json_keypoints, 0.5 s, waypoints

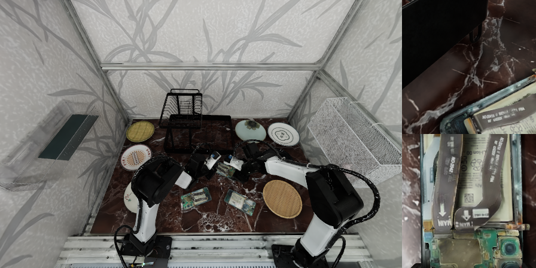R 338 -80 22, 18 41 -89, 92 -40 0, 63. L 382 24 19, 58 -65 -49, -75 -66 0, 0. Camera -42 80 795, 64 4 -77, 6 -100 0
{"right": {"points": [316.1, -129.4, 129.2, 299.5, -63.4, 22.0, 375.7, -96.5, 22.0]}, "left": {"points": [312.6, 101.8, 77.5, 374.7, 17.3, 18.5, 389.7, 30.6, 18.6]}}

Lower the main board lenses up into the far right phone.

{"right": {"points": [313.3, -131.7, 136.8, 294.2, -63.6, 29.6, 376.9, -102.7, 29.0]}, "left": {"points": [309.8, 103.4, 72.7, 369.7, 20.7, 8.8, 384.6, 34.1, 8.7]}}
